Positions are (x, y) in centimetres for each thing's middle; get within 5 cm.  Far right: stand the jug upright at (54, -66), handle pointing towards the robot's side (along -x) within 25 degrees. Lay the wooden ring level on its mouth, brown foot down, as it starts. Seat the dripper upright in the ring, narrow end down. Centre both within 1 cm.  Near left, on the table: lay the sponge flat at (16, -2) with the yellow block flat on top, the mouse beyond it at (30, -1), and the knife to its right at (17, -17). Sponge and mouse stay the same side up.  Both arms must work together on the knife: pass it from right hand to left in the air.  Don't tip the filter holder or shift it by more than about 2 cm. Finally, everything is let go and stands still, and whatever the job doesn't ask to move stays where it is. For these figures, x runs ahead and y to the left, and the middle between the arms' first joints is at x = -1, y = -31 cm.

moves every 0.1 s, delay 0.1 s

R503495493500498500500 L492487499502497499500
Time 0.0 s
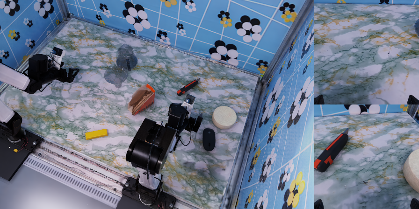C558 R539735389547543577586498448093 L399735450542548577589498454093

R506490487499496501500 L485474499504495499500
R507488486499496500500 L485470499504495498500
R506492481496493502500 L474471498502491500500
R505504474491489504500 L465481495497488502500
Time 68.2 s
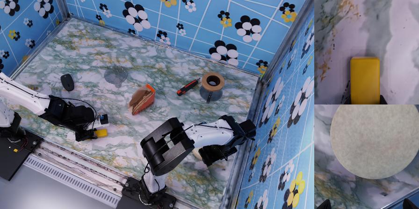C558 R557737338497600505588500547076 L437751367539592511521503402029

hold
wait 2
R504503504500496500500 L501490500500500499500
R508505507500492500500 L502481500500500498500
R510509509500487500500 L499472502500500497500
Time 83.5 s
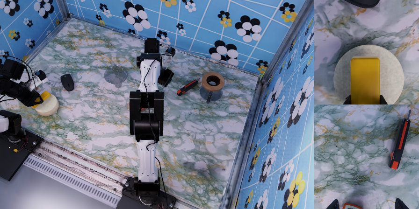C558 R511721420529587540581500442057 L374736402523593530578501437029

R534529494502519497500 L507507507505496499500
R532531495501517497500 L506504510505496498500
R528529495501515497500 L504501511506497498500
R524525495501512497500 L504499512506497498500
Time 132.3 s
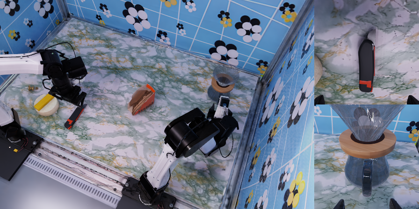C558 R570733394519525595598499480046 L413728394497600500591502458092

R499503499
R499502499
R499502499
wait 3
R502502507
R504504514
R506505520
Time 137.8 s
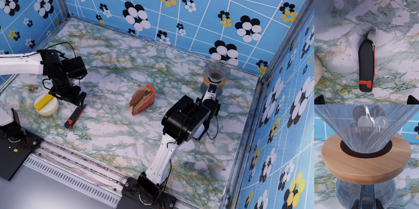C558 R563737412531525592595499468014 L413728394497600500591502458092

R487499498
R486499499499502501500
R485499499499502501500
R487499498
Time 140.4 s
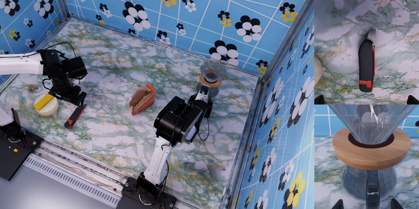C558 R553735407534526590593500464049 L413728394497600500591502458092

R495471474504501496500
R494475471501502498509
R494481471498502499509
R494494474495502501505
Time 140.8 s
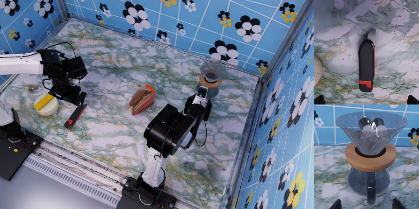C558 R551725400536521591593499464055 L413728394497600500591502458092

R495508476492502503524
R496517478490502505524
R497519480489502505513
R498516483491502504500
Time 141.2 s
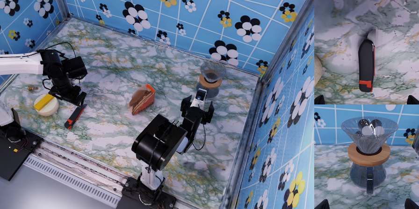C558 R548722394537524590593499463080 L413728394497600500591502458092

R498515485492502503500
R499515489493501503500
R500514489493501502512
R500513489493502502512
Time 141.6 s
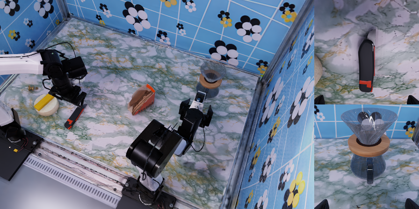C558 R547724391536529589593500462084 L413728394497600500591502458092

R499512487493502502506
R500512488494502502500
R501512490495502502500
R503512492495502501500
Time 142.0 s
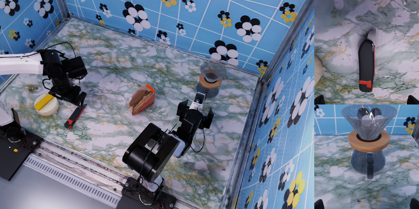C558 R546724389536532588592501462092 L413728394497600500591502458092

R503510494496501501500
R503509495496501500500
R503508495497501500500
R503507495497501500500
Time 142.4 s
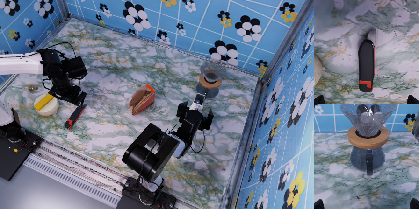C558 R546725388536533587592501461092 L413728394497600500591502458092

R502507496497501500500
R501505498
R500504499
R501502499
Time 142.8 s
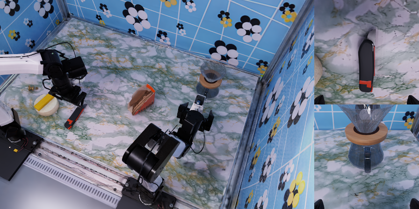C558 R546727387537535586592500461092 L413728394497600500591502458092

hold
hold
hold
hold
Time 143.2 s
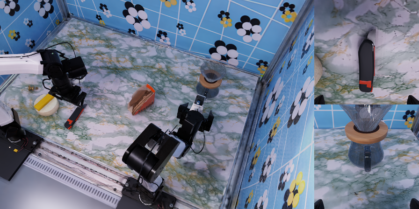C558 R546727387536535586592499461092 L413728394497600500591502458092

hold
hold
hold
hold
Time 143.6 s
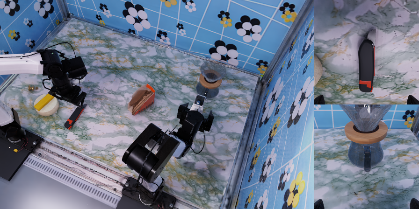C558 R547727387537535586592499461092 L413728394497600500591502458092

hold
hold
hold
hold
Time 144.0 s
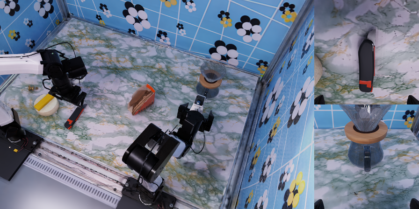C558 R547727387537535586592499461092 L413728394497600500591502458092

hold
hold
hold
hold
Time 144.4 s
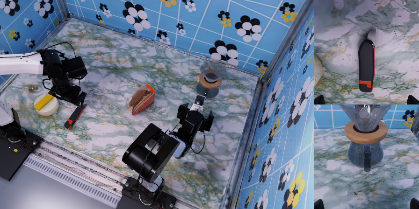C558 R547727387537535586592499461092 L413728394497600500591502458092

done
